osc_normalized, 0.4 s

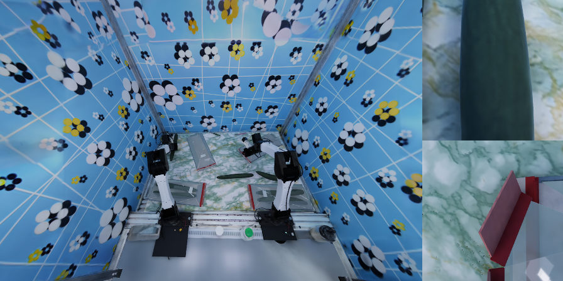R 452 -186 53, 31 42 -85, 48 -84 -25, 1. L 565 422 17, 64 1 -77, 3 -100 1, 34. Camera -135 45 915, 65 3 -76, 1 -100 -4

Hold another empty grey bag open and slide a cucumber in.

[0.015, -0.028, 0.120, 0.478, 0.274, -0.015, 1.00, 0.030, 0.010, 0.217, 0.006, -0.046, -0.001, 0.36]
